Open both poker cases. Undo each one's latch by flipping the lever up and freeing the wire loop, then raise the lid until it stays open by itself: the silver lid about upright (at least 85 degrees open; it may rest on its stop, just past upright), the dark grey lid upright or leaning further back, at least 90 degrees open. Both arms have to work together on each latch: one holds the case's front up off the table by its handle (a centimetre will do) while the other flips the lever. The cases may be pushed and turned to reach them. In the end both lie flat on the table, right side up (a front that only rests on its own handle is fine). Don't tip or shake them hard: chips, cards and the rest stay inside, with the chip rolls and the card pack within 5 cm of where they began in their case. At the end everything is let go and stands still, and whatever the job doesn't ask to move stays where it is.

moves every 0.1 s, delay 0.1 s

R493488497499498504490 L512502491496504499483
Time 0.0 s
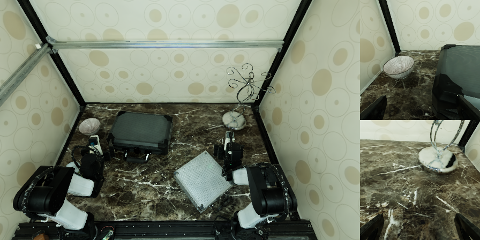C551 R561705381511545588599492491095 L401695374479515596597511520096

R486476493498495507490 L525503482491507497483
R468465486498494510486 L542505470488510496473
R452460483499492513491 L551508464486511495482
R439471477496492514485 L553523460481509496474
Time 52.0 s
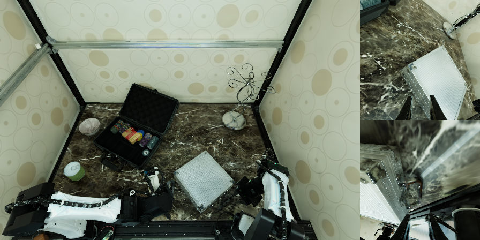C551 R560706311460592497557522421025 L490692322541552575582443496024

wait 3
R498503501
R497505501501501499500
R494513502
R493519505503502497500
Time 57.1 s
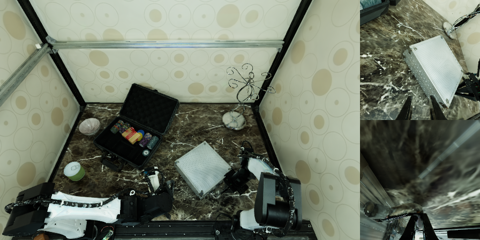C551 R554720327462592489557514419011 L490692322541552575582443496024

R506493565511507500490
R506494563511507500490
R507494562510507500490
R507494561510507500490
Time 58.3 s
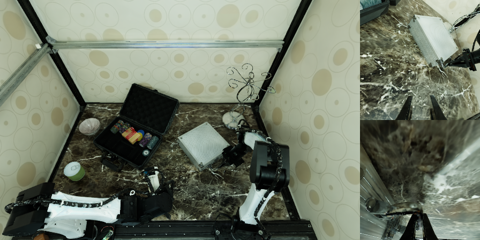C551 R557720358461592495552517416010 L490692322541552575582443496024

R506503523506504499490
R505506516506504499490
R505508513506504499490
R505509513506504499514
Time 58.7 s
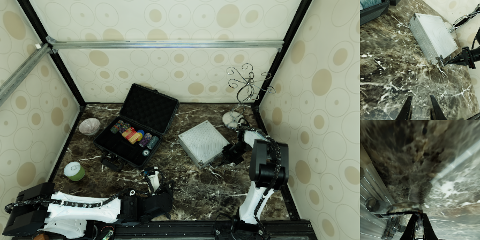C551 R557720360461592495552518416010 L490692322541552575582443496024

R505508513506504499513
R506507512505503498512
R505504507502502499500
R504503503
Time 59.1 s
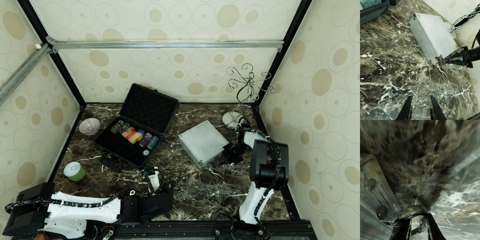C551 R557721363461592502550522416022 L490692322541552575582443496024

R504503502
R507493502 L506502503
R511482501 L512504505
R512479498509492495511 L521507509
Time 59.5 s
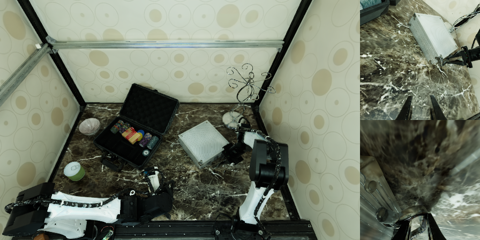C551 R558721363461592501549522416022 L491693322541552575582443496024

R511478494517484492511 L529508513
R510477489525477489506 L534505516
R511475488529474487500 L536502516
R512476490531473486500 L536503515
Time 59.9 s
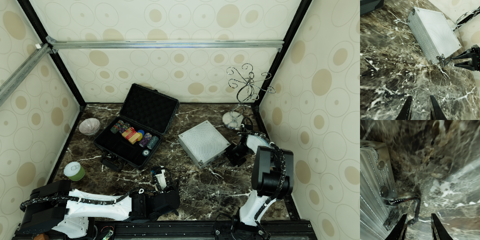C551 R559715358465593511563531429033 L498697326539554575583444497024

R512478490531472486500 L536505516
R511479491531472485500 L536506516
R510480491531471485500 L535507516
R509479491532471485500 L535507516
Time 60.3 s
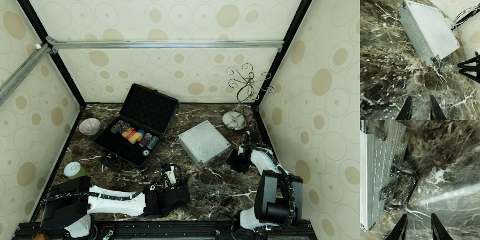C551 R561710352471591529581540457033 L507700330540553575582443497024

R508479491532471485500 L534508516
R504478491532470486500 L534509516
R500477490533469486500 L533510516
R494479496533468486500 L533511516
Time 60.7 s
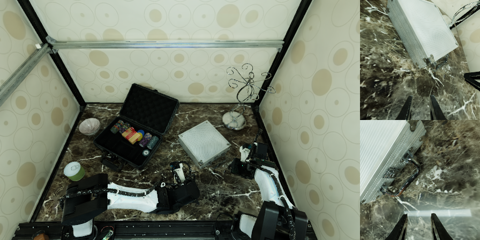C551 R563705346473584546593536489033 L516703334540553575582443497024

R489481502533468486500 L533512516
R487485515533468486500 L532513517
R489488524533469487500 L532515516
R491489531534469487500 L530517516
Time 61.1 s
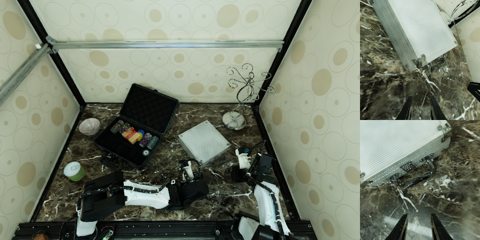C551 R559704346466574559594524523033 L525707338540553575582442497024

R493488535536470486500 L530519516
R495486532529477489500 L524519513
R496483529523485492500 L519518511
R498481522517491495500 L511513507
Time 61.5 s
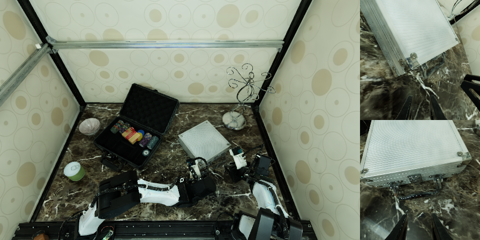C551 R557705352459564565588510547033 L532712341540553575582442497024

R499483516512495497500 L508508505
R498485511509496498500 L507504505
R498487508508496498500 L506503505
R497488507507496499500 L506503505
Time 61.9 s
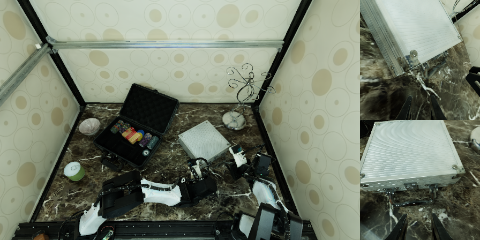C551 R558704355459561567587506548033 L533713342541553574582442497024

R497488506506496499500 L504504504
R498490505505497499500 L502504502
R498491504504498499500 L501502500
R500492504503499499500
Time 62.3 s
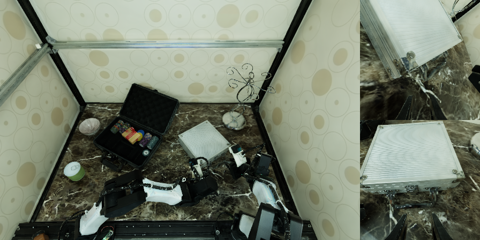C551 R557702355457559568586504551033 L534715343541553574582443496024

R500494503
R501496502
hold
hold
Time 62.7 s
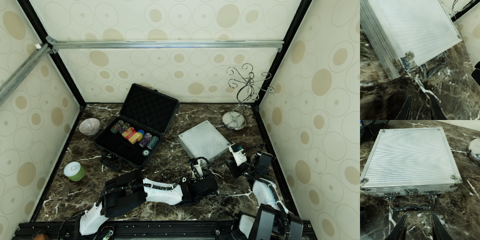C551 R557701356457558569586502551033 L534714343541553574582443495024

hold
L506505507500499499500
L512509514500498499500
L510509513
L508511513500498500500
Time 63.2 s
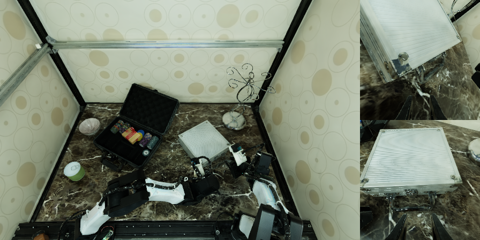C551 R557701356457558569586502551033 L537716346541552575581442496024

L506509512500498500500
L510508512
L506507509
L503507508
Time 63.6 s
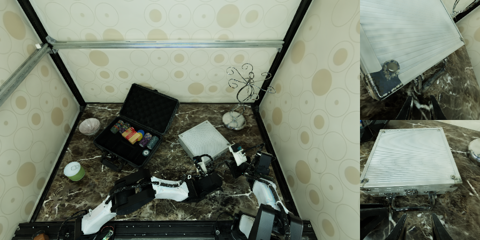C551 R557701356457558569586502551033 L540718349540551576581441497024

L501507507
L502507507
L502508507
L502508507
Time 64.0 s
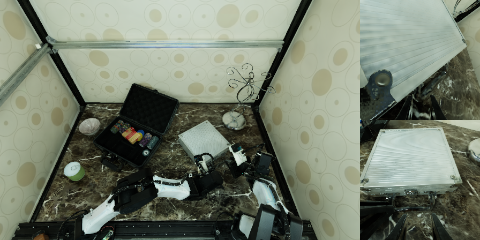C551 R557701356457558569586502551033 L541719351540551576581441498024

L502508507
L501507506
L500505504
L499505502
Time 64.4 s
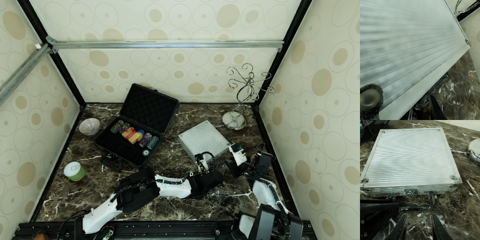C551 R557701356457558569586502551033 L542720353540551576581441497024

L498505501
L498505501
L498505502
L498504502
L498505501
L498504501
L497504501
L497504501
L497504501
L498504501
L498504501
L498504501
L498504501
L498504501
L498504501
L498504501500499501476
L498504501500499501476
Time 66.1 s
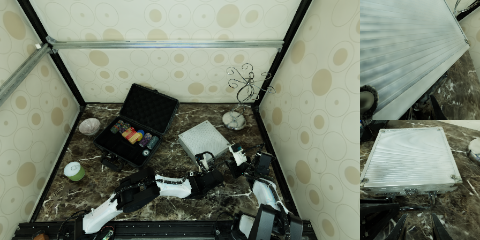C551 R557701356457558569586502551033 L542721353540551576581441498016

L499501500500499501485
L498502499500500502485
L498501499500500502485
L498501499
L498501499
R498501500501499501500 L497496499
R495503501502499501500 L497491500
R493504501503498502500 L497485501
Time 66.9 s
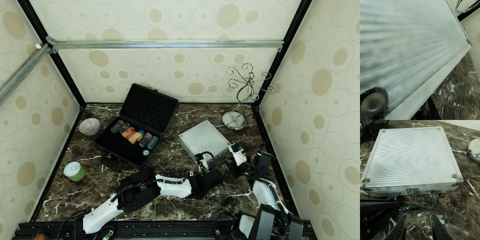C551 R557701356457558569586502551033 L542721354540551576580440498016

R491506501504497503500 L496479501
R489510500503497503500 L496475502501500502490
R487511500502497504500 L495472502502500503490
R487509501502497503500 L495472502504500503490
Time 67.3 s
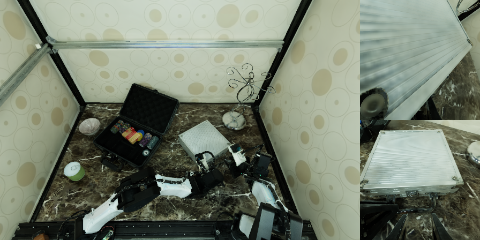C551 R556702357456556571585500552033 L542721354540552576580441498016

R489507501502497503500 L495472503505500504490
R491506501501498502500 L495473503507500505490
R491507500 L495473503508500506490
R491508499 L495473503508500506490
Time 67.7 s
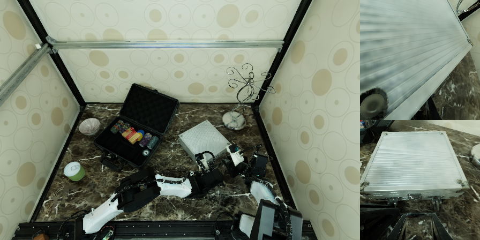C551 R554702358455554571584500554033 L542721354540552576581441498016

R493509499 L495473503508500505490
R494511499498499501500 L495473503507500505490
R494511500 L495473503507500505490
R494511500497500500500 L496474503506500504490
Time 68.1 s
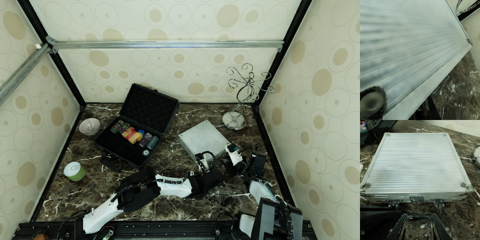C551 R552703359454554570584501555033 L542721354539552576582443497016

R495509501 L497475502506499502490
R495508501 L499478502504499499490
R496508502498500500500 L501480502503498496490
R496508503 L503482502503498494490
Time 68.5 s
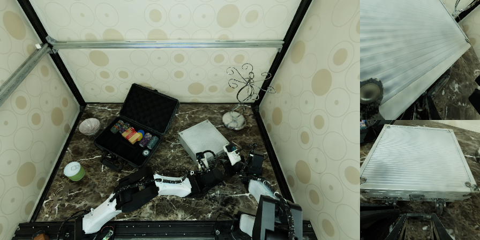C551 R551704359454556569584501555033 L540719354536552577587450493016

R496508503498500499500 L504483502502497493490
R496505504 L505484502502497492490
R496503505 L505484502502497492490
R497503506500501499500 L505485503502497492490
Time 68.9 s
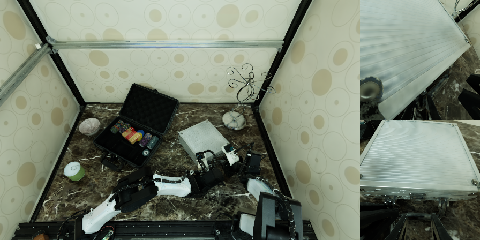C551 R550707359454558568584502555033 L540718354536552577587451493016

R497503507 L505486503502497493490
R496503507499500499500 L504490503501498494490
R497502508 L504494501500499496490
R498502506 L503498500
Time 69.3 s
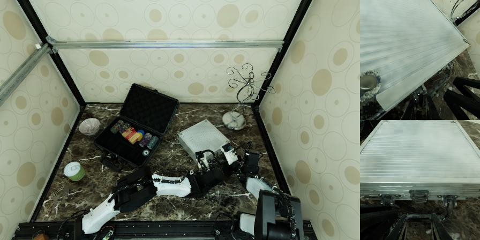C551 R549707361455559567584502555033 L540715355536549579584446495016

R498502504 L503500500
R498502502 L502501500
R498501502 L502501500
R498501502 L502501500
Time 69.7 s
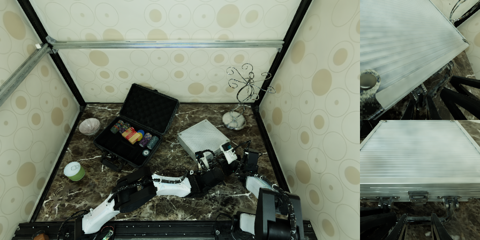C551 R549708361455560567584502555033 L540715355536548580583445495016

R498501502 L502501500
R499501502 L502501500
L502501500
L502501500
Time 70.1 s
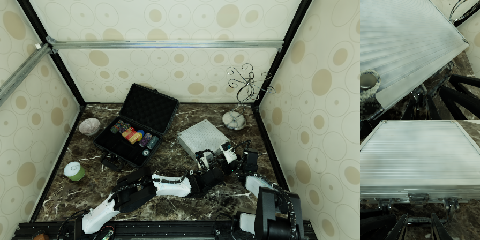C551 R549708362455559567584502555033 L541715355536549580583445495016

L502501500
L502501499
L502501499
L502501500
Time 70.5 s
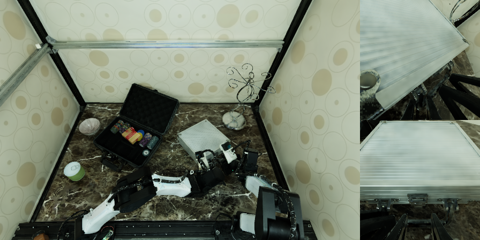C551 R549708362455559567584502555033 L541715355536549580584445496016

R497505501500500501500 L502501500
R495509504501500502500 L502501499
R494511506 L502501499
R494512506 L502501499
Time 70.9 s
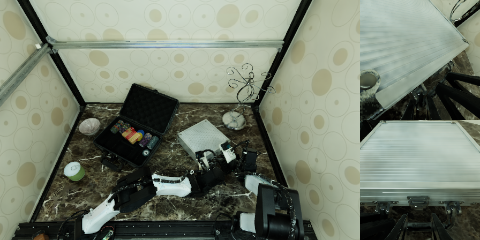C551 R547710363454559567583503555033 L541714355536549580584446496016

R496507507 L502501500
R497505506 L502501499
R499503504 L502501499
R499503503 L502501499
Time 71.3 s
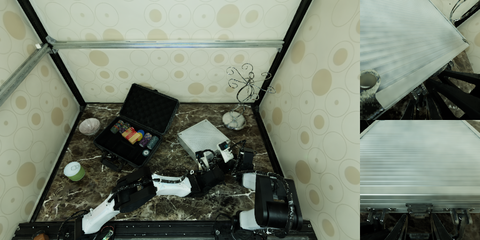C551 R546712365453558567583503555033 L541714355536549580584446496016

R499503501 L502501500
R499503500 L502501499
R500503500 L502501499
R500503499 L502501499
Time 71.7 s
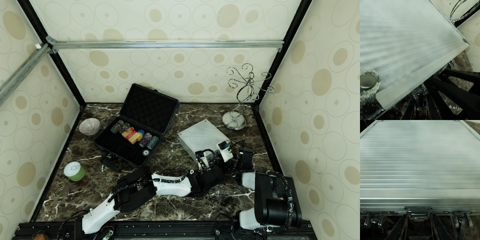C551 R546712366454557568584503555033 L540715355536549579584446496016

R500503499499500500495 L502501499
R500503499499500500495 L502501499
R500503499499501500493 L502501498
R500502499499500500493 L502500499
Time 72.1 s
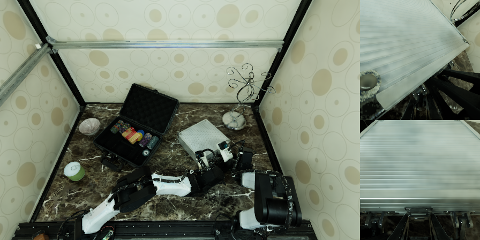C551 R546712366454557568584503555027 L540715355536549579584446496016

R500502499500500500493 L501500500
R501502498500500500493
R500502498500500500495
R500502498499500500495
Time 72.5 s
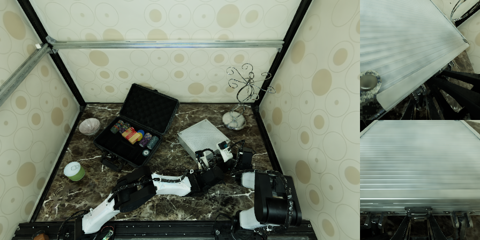C551 R546712366454557568584503554023 L540715355536549579584446496015

R500502498499500500507
R500502498
R500502498
R500502498
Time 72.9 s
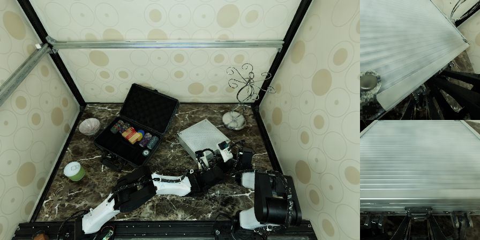C551 R546712366454557568584503554023 L540715355536549579584446496015

R500502498
R500502498
R500502498
R500501498
R500501498
R500502498
R500501498
hold
R500501498
R500501499
R500501499
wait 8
R500501498495500497500
R501501497491500495500
R502500496486500491500
R502500494483500490500
R503501492479500488500
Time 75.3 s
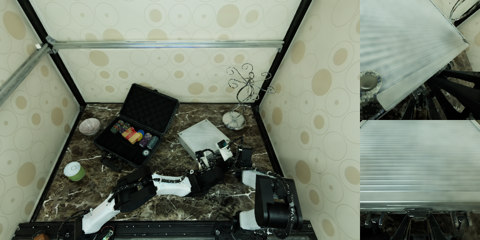C551 R546712366458567561584502554023 L541715355537549579583445495015

R504501491478500487500
R504501489477500486500
R504502488477500487500 L498502499
R502504489483500491500 L497504499
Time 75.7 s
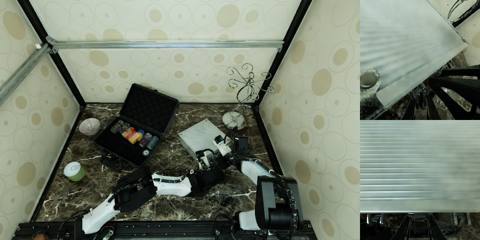C551 R548711365469583547584501554023 L542714355538548580583444495015

R501505490488500495500 L497504498
R500505493493500498514 L497504499
R499505494495500499513 L497504499
R499503498497500500509 L496504500
